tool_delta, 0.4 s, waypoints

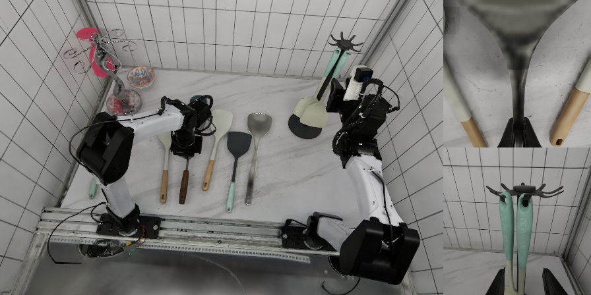R 366 534 549, 1 1 100, 100 -3 -1, 35. L -99 810 446, -1 100 -2, 100 1 -6, 8. Camera 867, 2 86 51, 100 -3 0

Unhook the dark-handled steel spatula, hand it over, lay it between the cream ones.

R501500512491500501499 L502501515499500499492
